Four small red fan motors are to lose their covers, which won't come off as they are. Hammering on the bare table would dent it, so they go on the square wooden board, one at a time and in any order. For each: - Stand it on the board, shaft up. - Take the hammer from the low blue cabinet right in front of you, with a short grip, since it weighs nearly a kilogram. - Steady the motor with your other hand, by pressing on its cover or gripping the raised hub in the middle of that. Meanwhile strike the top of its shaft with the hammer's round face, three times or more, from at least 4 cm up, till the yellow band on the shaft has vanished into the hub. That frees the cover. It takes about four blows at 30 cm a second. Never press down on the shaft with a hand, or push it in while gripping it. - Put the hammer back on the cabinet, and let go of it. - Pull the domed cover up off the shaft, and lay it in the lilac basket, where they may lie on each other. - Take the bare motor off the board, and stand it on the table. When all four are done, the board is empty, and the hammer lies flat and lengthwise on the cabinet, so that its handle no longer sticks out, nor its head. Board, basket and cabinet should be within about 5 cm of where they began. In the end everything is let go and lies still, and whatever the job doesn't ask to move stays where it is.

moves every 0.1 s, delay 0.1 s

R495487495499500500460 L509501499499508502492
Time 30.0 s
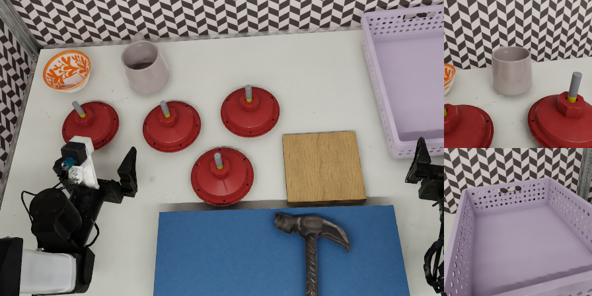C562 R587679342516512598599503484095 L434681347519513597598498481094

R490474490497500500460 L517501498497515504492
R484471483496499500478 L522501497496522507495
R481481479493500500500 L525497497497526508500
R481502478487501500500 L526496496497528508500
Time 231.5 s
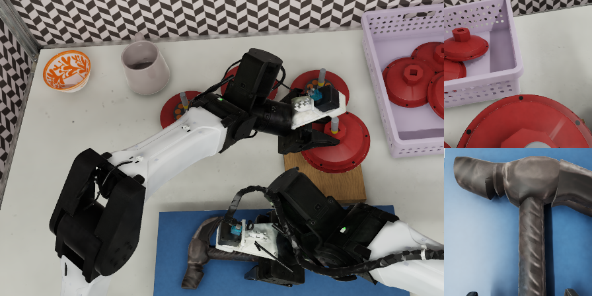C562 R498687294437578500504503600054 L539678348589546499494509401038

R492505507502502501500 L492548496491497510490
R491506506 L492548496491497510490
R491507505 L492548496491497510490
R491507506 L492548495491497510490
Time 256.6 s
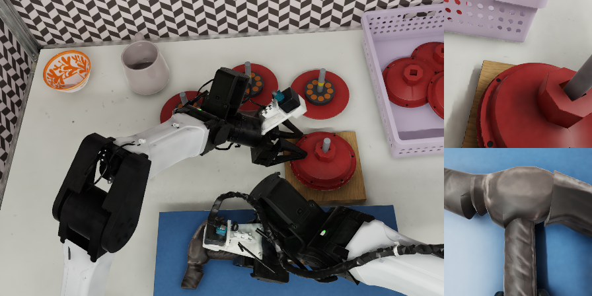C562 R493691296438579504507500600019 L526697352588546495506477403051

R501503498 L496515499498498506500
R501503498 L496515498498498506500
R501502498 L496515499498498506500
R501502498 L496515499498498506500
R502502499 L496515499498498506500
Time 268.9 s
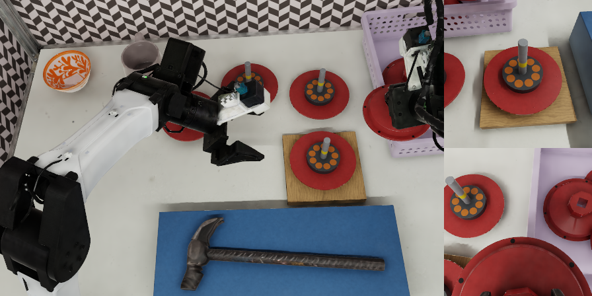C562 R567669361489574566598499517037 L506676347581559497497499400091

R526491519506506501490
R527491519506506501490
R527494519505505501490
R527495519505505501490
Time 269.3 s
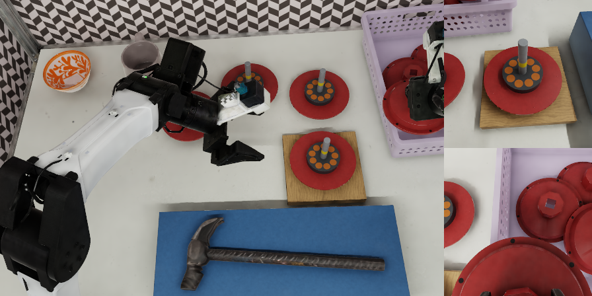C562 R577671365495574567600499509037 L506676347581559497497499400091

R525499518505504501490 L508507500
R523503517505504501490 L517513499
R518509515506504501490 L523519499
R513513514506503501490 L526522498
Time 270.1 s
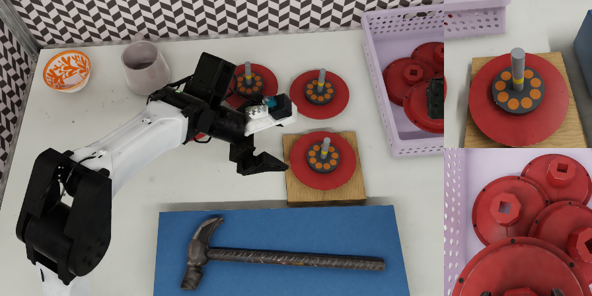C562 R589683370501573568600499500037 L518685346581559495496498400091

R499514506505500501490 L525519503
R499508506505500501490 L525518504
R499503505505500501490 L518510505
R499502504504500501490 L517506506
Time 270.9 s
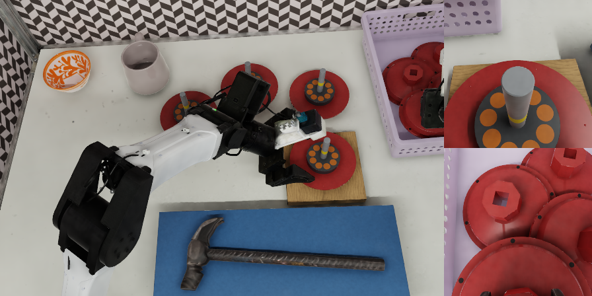C562 R589690371501572570600499500037 L529697345580560495496496400091

R498503499 L511497507503499498500
R498503499 L511498507503499498500
R498504499500501501490 L511499506503499498500
R498503499 L511499506
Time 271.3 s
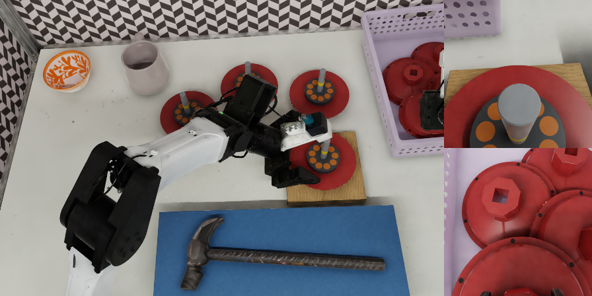C562 R589691371501572570600499500037 L532699345580560495496497400091

R498503498 L511498506
R498504498 L510498506
R498504498 L507497506
R498504498 L505497505
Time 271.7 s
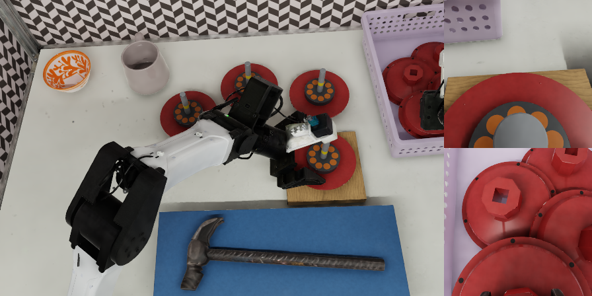C562 R589691371501572570600499500037 L534699345581559496496498400091

R498504498 L503497505
R498504498 L503497505
R498503499 L502497505
R498502499 L503497505
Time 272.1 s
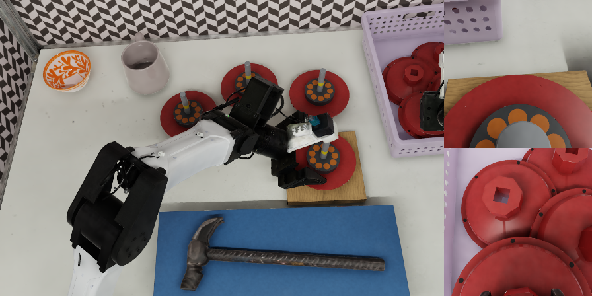C562 R589692371501571570600499500037 L535700345581559496497498400091

R499502499 L502498504
R499502498 L502497503
R500502498 L501497502
R499502498 L501498501
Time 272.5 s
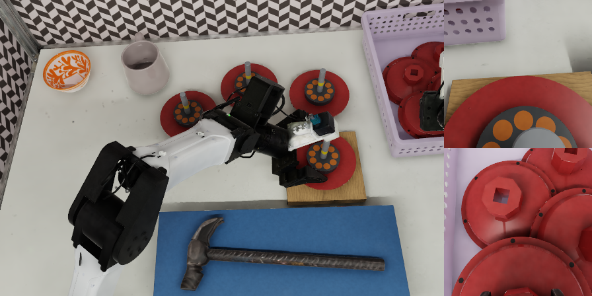C562 R589692371501571570600500499037 L535699346581559497497499400091

R500502498
R500502498
R500502498
R499502498
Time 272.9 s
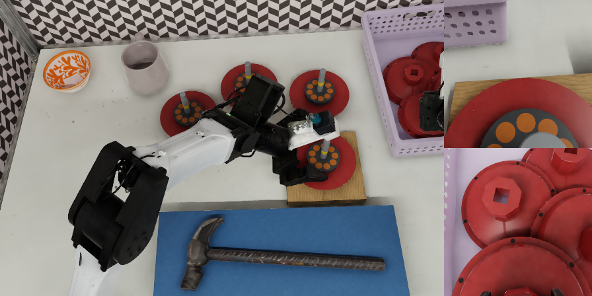C562 R589692371501571570600500499037 L535699346581558497497499400091

R500501498
R500501498498500500518 L500500499499500501460
R500501498498500500518 L500500499499500500460
R500501499499499500517 L499500500499500500460
L499500500499500500460
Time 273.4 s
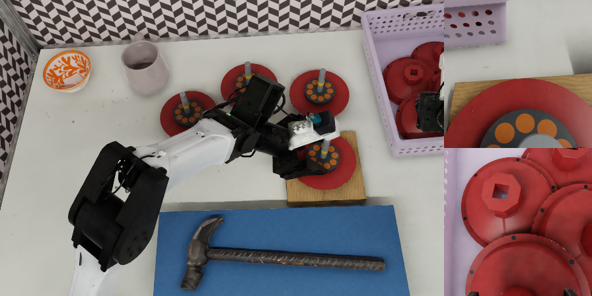C562 R589692371501572569600500499053 L536699346581558497497499400064

R500498501 L499500500499500500460
R499499501 L499500500499500500460
R500482498 L505481502503502496490
R500466495 L510461505507503491490
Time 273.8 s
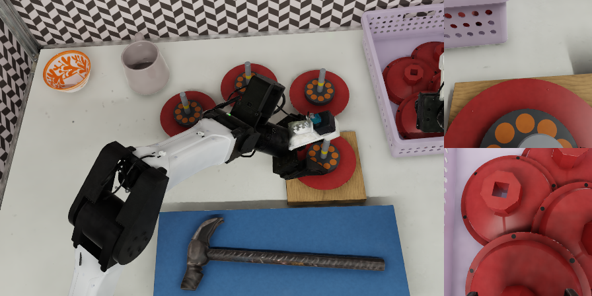C562 R589693370501572569600500499054 L536699346581558497497499400064

R500449493 L512450506508504489490
R499431496504500500500 L513438506510504487490
R500425496505500499500 L508434508510502487490
R500432493503499500500 L501431508511500486490
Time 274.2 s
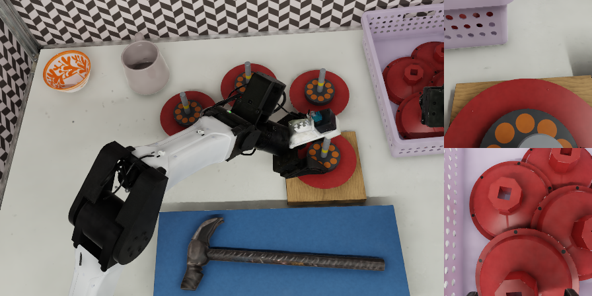C562 R589682369501573568600500499054 L536698347581559497497498400064

R500454491 L499433507510500487490
R500474491 L490432507511498487490
R500486493 L482432512512495487490
R500488495 L473437515512492487490
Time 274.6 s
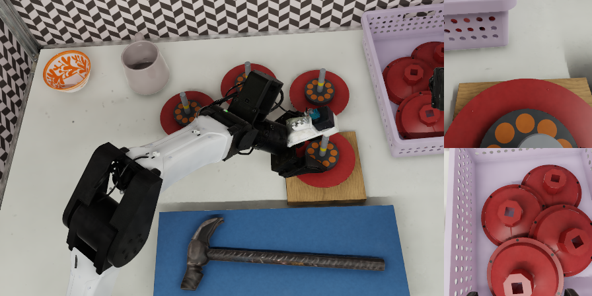C562 R589671367501573568600500499054 L533695346581559498500497400064

R501484499503499500500 L472440518513490487490
R501483501504499499500 L474442520515489487490
R501482501505499499500 L476442520516489487490
R501482501505499499500 L477442520516489487490
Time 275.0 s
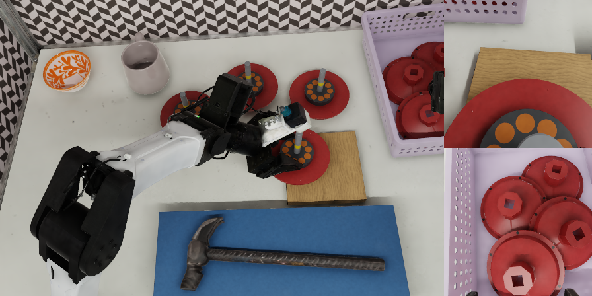C562 R589672366501575567600500499054 L521695348580560507512495401064

R501484502504500500500 L477442521517488487490
R500490502 L475443522517488488490
R500497502 L475445522517488488490
R499502500 L476448523518489488490
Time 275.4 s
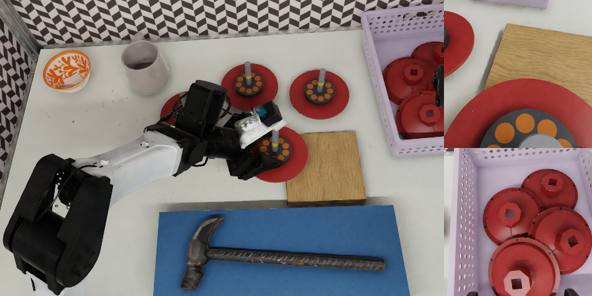C562 R589667367501572570600500499054 L511695349578560518526496403064

R499503500 L476451522518489488490
R500503500 L478457522518490489490
R500503500 L481461522518491490490
R500503500 L489464521519493490490
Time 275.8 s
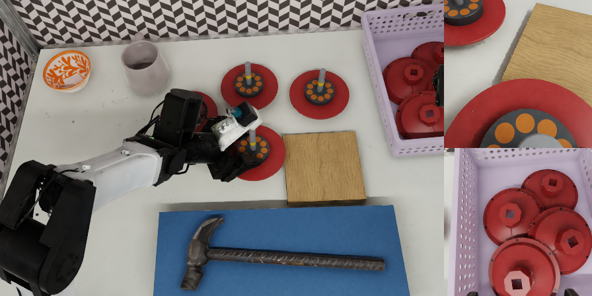C562 R589667367501572570600500499054 L500697351575560528538496408064

R500503500 L496465520519495490490
R500502500 L503463519519497489490
R500502500 L506463519519499490490
R500502500 L507465519518500490490
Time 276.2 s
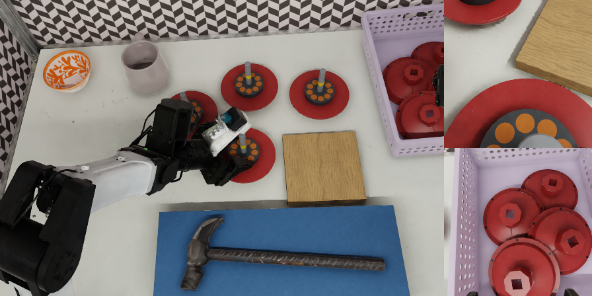C562 R589667367501572570600500499054 L497701352573560534544497410064

R500502500 L507469517517501491490
R500502500 L503479512512500494490
R500502500 L500487507508500496490
R500502500 L499490505506499497490
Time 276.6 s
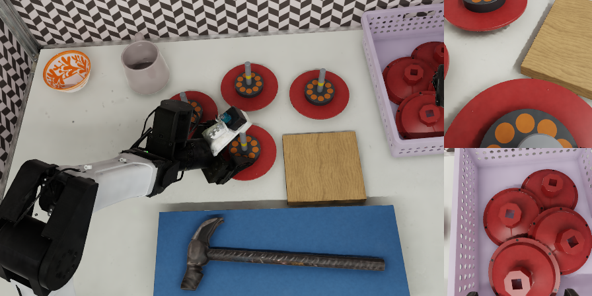C562 R589667367501572570600500499054 L497701353573558536544499410064

R500502500 L500486507507500496490
R500502500 L500485507507500497490
L499488505506500497490
L498490504505499498490
L498493503504499499490
L497496502503499499490
L496499501502499500490
L495501500
L495502500501499500490
L495501500
L495501500
L495501500
L495501500
L495501500
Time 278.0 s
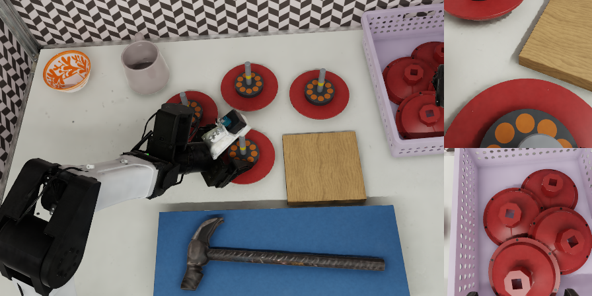C562 R589667367501572570600500499054 L496703352573559535545498411064

L495501500
L495501500
L496501500
L497501500
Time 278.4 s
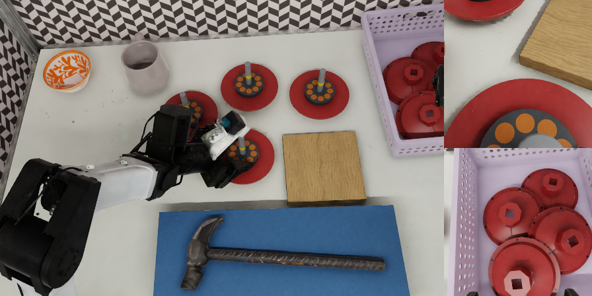C562 R589667367501572569600500499054 L496703352573558536545499411064

L497501500
L498501500
L498501500
L498501499
L498501500
L498501499
L498501499
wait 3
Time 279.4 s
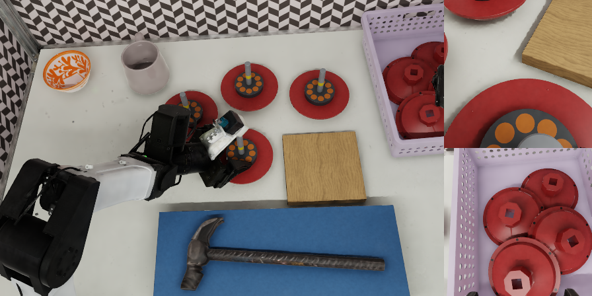C562 R589667367501572569600500499054 L495703353573558537545499411064

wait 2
L500501499500500501527
L500501499500500501527
L501500499500500500524
L503498500
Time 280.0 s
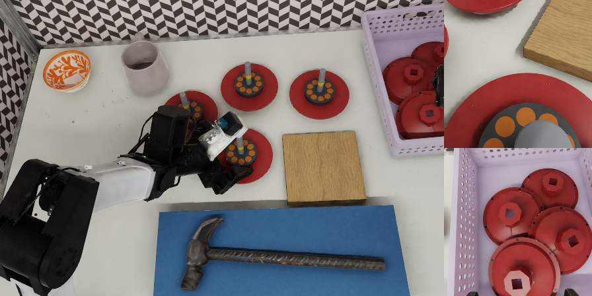C562 R589667367501572569600500499054 L494704352571560537546499411089

L503498500
L503498500
L497490497
L491482494
L485475492
L484468493
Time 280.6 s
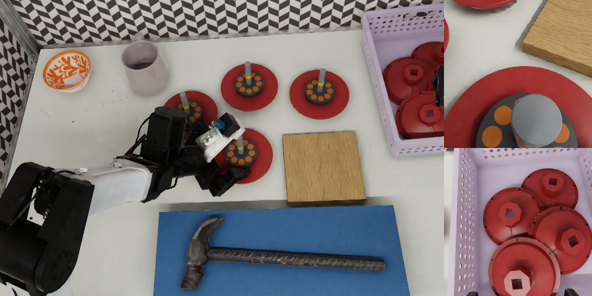C562 R589667367501572569600500499054 L492703351570561537547498412090

L486466492502503498500
L488468489502504498500
L490471488501504498500
L492472488501505498500
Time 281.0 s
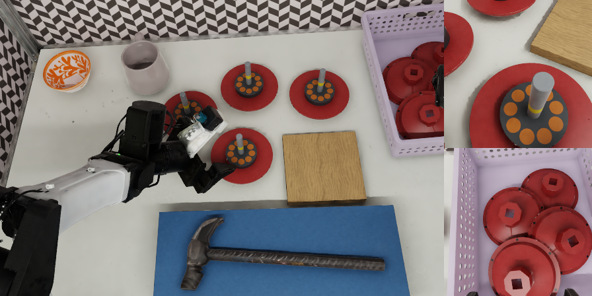C562 R589667367501572569600500499054 L485694349569561539550499413090

L493471489501505498500
L493470490502505498500
L493468491502505498500
L494465493503505497500
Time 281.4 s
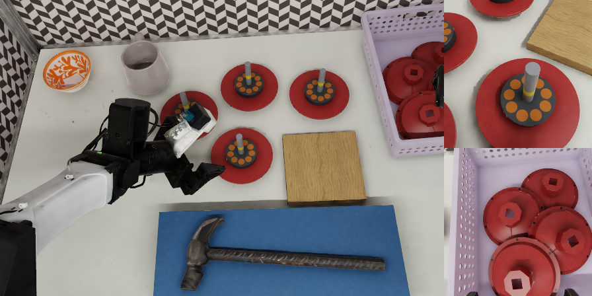C562 R589667367501572569600500499054 L481688346569562538550498413090

L498471497503505497500
L503477500504505497500
L506483501504505497500
L507485502504504497500
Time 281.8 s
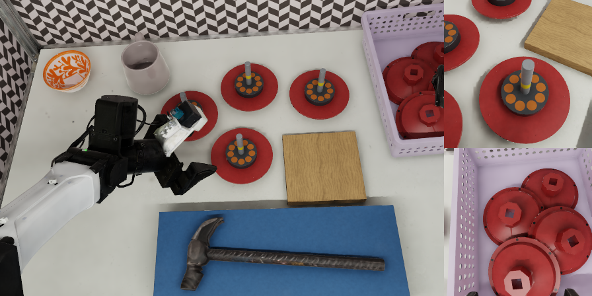C562 R589667367501572569600500499054 L478684344569562537549497413090

L507484503505504497500
L507483504506504497500
L507484504505504497500
L505488503504503497500
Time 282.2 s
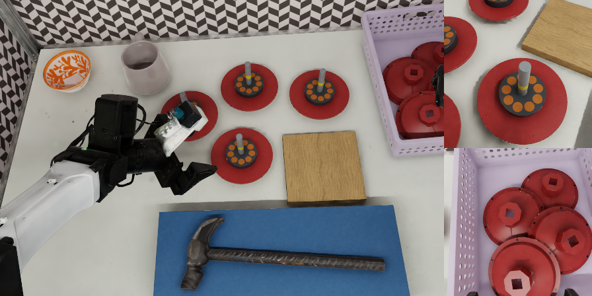C562 R589667367501572569600500499054 L479682344570561536548497412090

L504493502503502498500
L502498500
hold
hold
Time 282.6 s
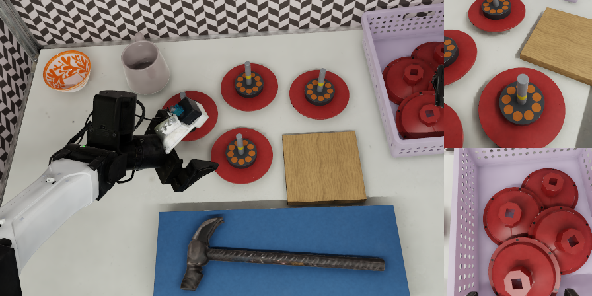C562 R589667367501572569600500499054 L480680344572559536546498411090

hold
hold
hold
L499502499
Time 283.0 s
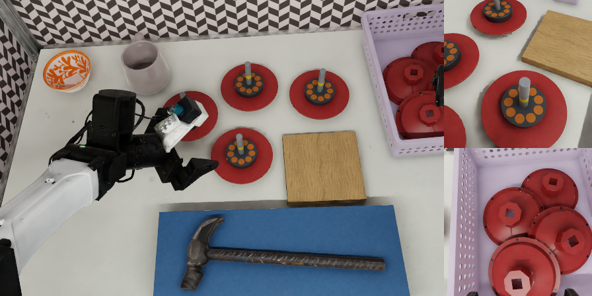C562 R589667367501572569600500499054 L480679345573558537546499411090

L499502499
L499502499
L500503499
L500503499
L499503499
L499502499
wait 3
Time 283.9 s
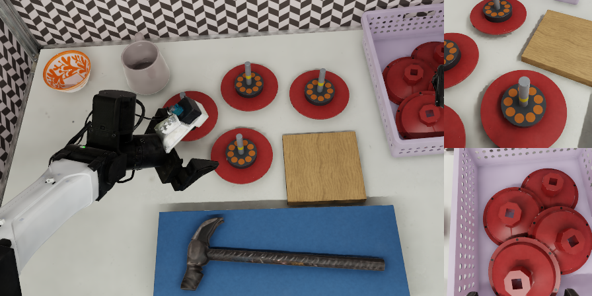C562 R589667367501572569600500499054 L480680345573558537546499411090

hold
hold
hold
hold
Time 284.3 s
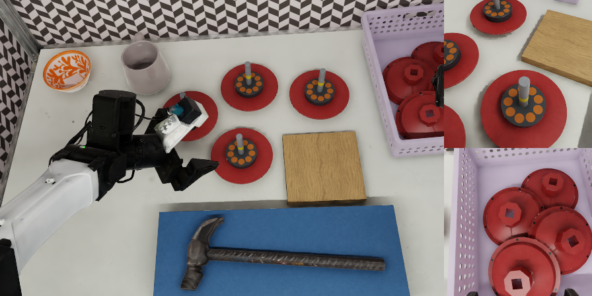C562 R589667367501572569600500499054 L480680345573558537546499411090

done
